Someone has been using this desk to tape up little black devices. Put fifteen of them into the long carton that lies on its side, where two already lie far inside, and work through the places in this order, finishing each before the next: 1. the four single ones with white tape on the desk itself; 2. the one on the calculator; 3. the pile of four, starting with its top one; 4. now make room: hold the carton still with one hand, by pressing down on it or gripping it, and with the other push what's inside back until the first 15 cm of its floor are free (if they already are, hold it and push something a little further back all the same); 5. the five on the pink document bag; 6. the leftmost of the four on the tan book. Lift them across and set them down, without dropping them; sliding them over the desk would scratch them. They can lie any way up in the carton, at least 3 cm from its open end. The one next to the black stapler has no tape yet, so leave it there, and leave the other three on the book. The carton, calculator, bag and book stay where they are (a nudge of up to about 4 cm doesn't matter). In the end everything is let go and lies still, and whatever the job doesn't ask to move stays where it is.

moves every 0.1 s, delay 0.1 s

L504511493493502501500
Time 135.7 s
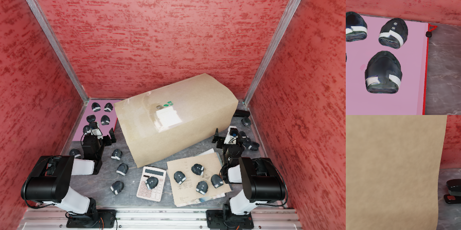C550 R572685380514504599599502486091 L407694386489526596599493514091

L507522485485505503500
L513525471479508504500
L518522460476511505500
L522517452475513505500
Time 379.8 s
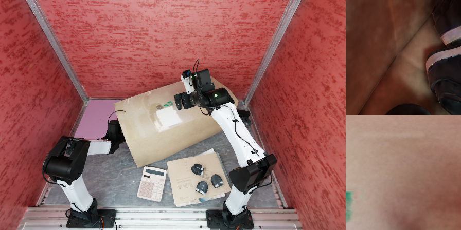C550 R515639392469566569591500541090 L451710395544558568585498447054

L515513508499503501490
L512509506500503500490
L509506505
L506505503
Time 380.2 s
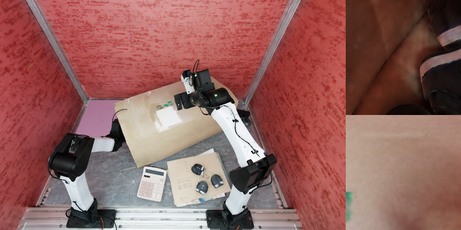C550 R515639392469566569591500541090 L453711397544560567584498447054

L506505503
L505506502
L505505503
L505504502502502499514
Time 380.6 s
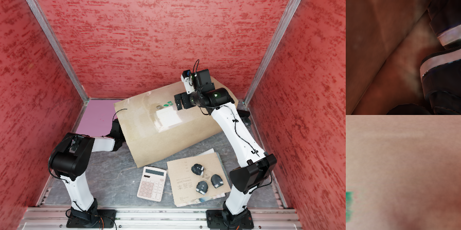C550 R515639392469566569591500541090 L453713397544561566584497447054

L505499503503502499512
L505497502503502499511
L504500499
L502501499
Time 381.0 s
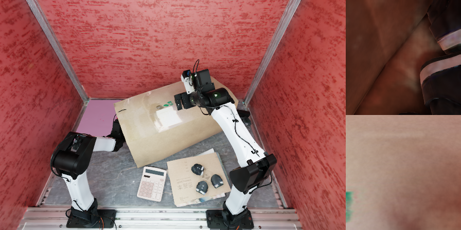C550 R515639392469566569591500541090 L454712398545559567584498446065

L501502498
L501502498
L500503498
L500503498
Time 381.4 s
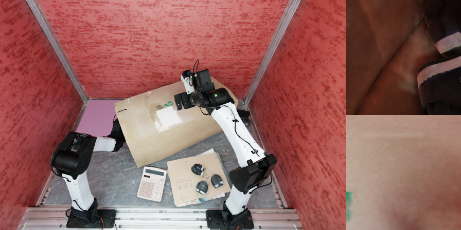C550 R515639392469566569591500541090 L455712398546558567583498445065

L500503498
L500503498
L500503498
L500503498
L500503498
L500503498
L500502498
L500503498
L500503498
L500502498
L500495495502501499500
L500488493505503497500
L493481481508505496500
L485474470510507495500
L473470455510514497500
L463466450510520498500
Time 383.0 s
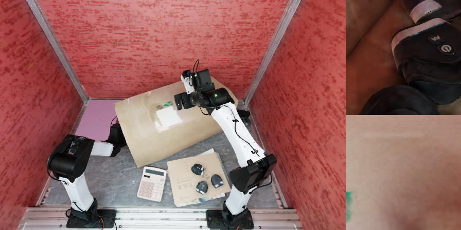C550 R515639392469566569591500541090 L452713386552558563579495439065

L463465455512523499500
L470471456510525501500
L481479459508526500525
L486483459507526498525
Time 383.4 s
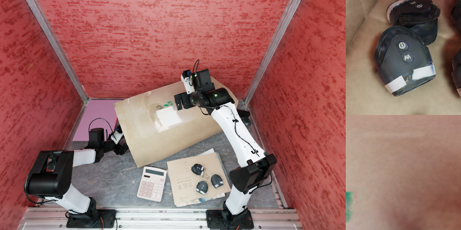C550 R515639392469566569591500541090 L439705375564552556565501424076

L489483459506525494514
L490479461507524490500
L488474469508519486500
L486474474508515484500
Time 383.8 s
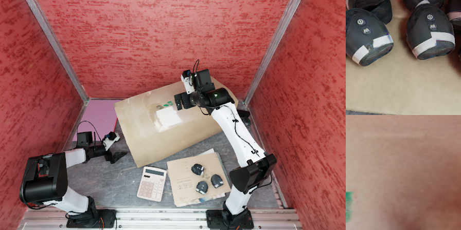C550 R515639392469566569591500541090 L433702364579544542547499412090

L485484484504508487500
L486492492501502491500
L492493496501500495500
L495491498502499497500
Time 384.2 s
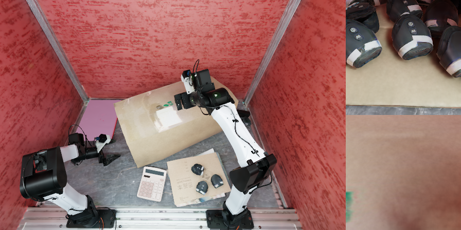C550 R515639392469566569591500541090 L429701362584538539544496410090

L497491500502499498500
L496492500
L496492500
L496492500
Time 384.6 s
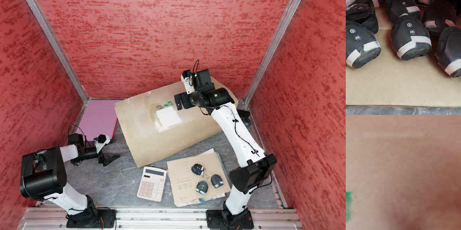C550 R515639392469566569591500541090 L429701361584537539544496410090

L497492500
L498493501
L499494501
L499495501
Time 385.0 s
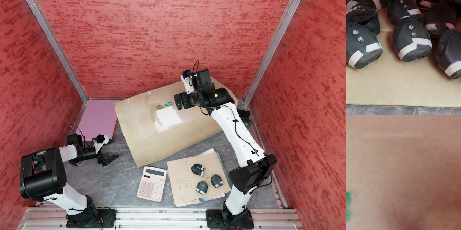C550 R515639392469566569591500541090 L429700361584536540544496410090

L499497501
hold
hold
hold
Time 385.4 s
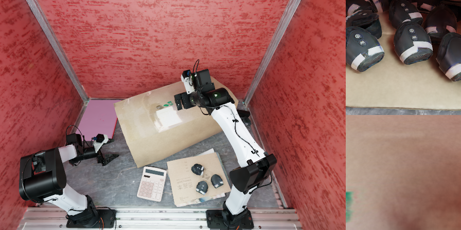C550 R515639392469566569591500541090 L428699361584535540544497410090

hold
L506499494502504498460
L512498487503507496460
L523503480505512496460
L532509475506515497470
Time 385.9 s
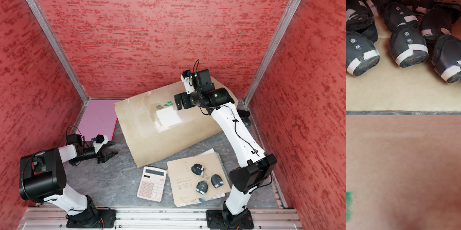C550 R515639392469566569591500541090 L431698359587532537539501408035

L540524478501516502479
L545537483495515507494
L540540494493511510500
L533540502493506512500
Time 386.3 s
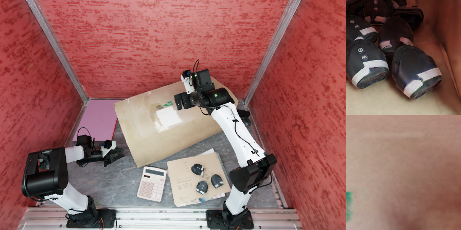C550 R515639392469566569591500541090 L444703354592534522523502403022

L524536506493501511500
L519532507494499510500
L515527501494499508500
L513523495494500506500
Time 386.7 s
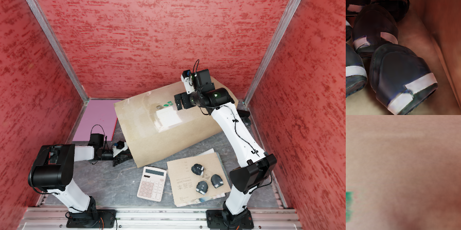C550 R515639392469566569591500541090 L451709356590541517518502402022

L509520493494500504500
L505518494494499504500
L501517495495499503500
L501516495495499503500
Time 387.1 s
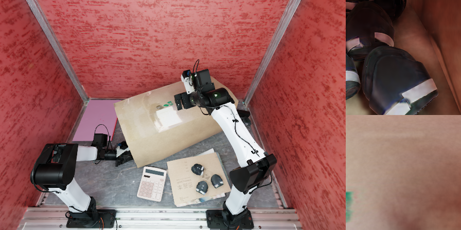C550 R515639392469566569591500541090 L453710356589542516518501402022

L501516495495499503500
L501515495496499503500
L501512495496499503500
L500508497498500502500
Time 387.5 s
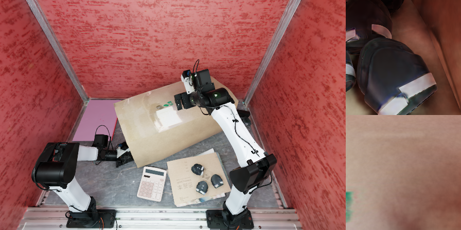C550 R515639392469566569591500541090 L453713354589544515518497402022

L500504499
hold
hold
hold
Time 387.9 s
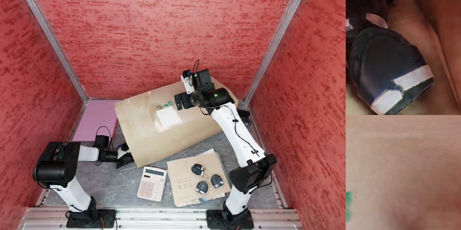C550 R515639392469566569591500541090 L453714354588545515518497402022

hold
L505499500
L509500501
L514500503
L517500505
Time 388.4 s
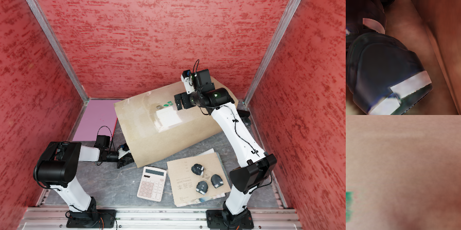C550 R515639392469566569591500541090 L456714354588545514517498401022

L517500508
L517500511
L515500512499497500500
L514499513
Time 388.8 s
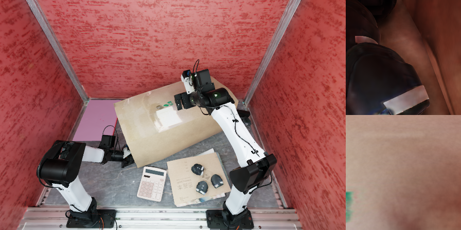C550 R515639392469566569591500541090 L461714355588545513516497401022

L509497513
L506496512
L498495506501500499500
L493495498501503499500
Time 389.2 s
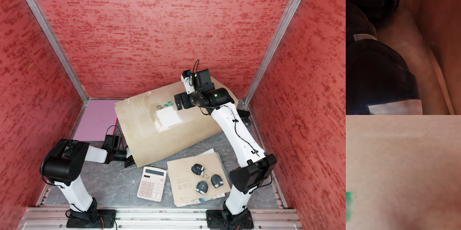C550 R515639392469566569591500541090 L464715356588546513517495402022

L485494495501503499500
L478491493500503498500
L475486493501502497500
L474483492501502498500
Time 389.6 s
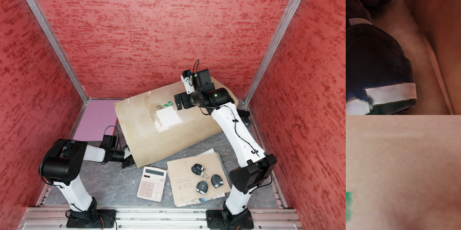C550 R515639392469566569591500541090 L458716354588547511516493402022

L475477491502502496500
L474473491502502494500
L469467492502500492540
L465463492501498490540
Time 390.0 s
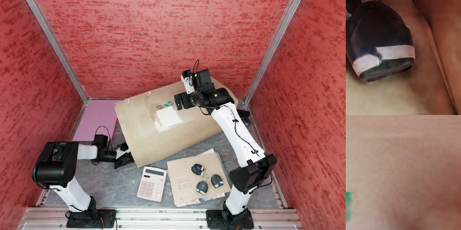C550 R515639392469566569591500541090 L449712353588546513517494402039

L459459502503493488540
L456456510505490487529
L463464514506490490521
L472473514505492493506
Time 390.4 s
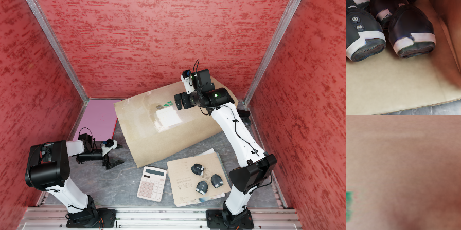C550 R515639392469566569591500541090 L433703357588540525528498404089

L488484506501496495500
L496489502500498495500
L498491500499499495500
L498491500499499495500
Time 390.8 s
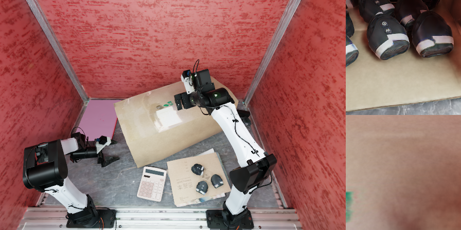C550 R515639392469566569591500541090 L431701359588539527530499405089

L498491501499499495500
L498491501500498495500
L499492501500499496500
L500495500
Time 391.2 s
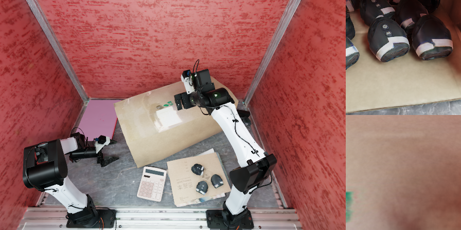C550 R515639392469566569591500541090 L430700359589536528530498405089

L500496500
hold
hold
hold
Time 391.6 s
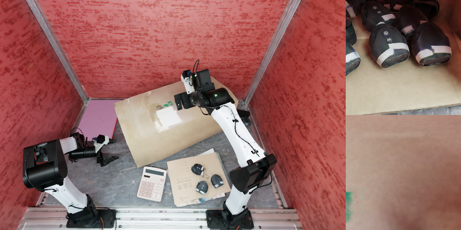C550 R515639392469566569591500541090 L430699359590535528530497405089

hold
hold
hold
hold
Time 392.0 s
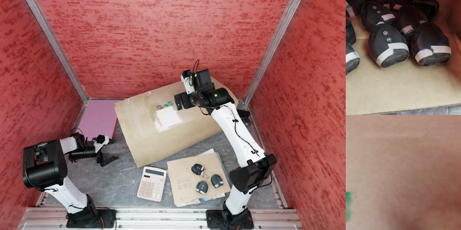C550 R515639392469566569591500541090 L430699359590535527530497405089

hold
hold
hold
hold
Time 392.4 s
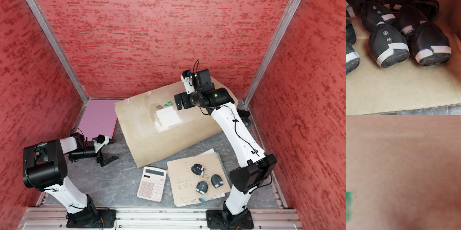C550 R515639392469566569591500541090 L430699359590535528530497405089

hold
hold
hold
hold
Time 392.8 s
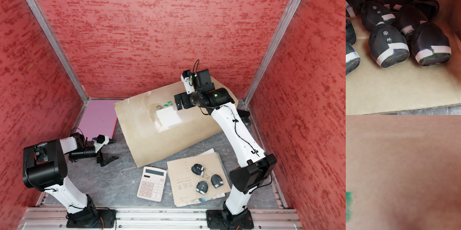C550 R515639392469566569591500541090 L430699359590535528530497405089

done
